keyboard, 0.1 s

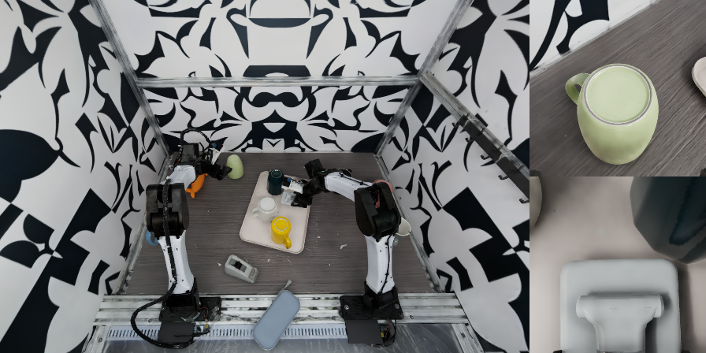R 142 855 557, -48 86 15, 24 -4 97, 64. L -187 768 683, 54 58 61, 75 -1 -66, 93. Camera 885, 1 78 63, 100 -1 0

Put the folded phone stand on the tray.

R> d1 x41
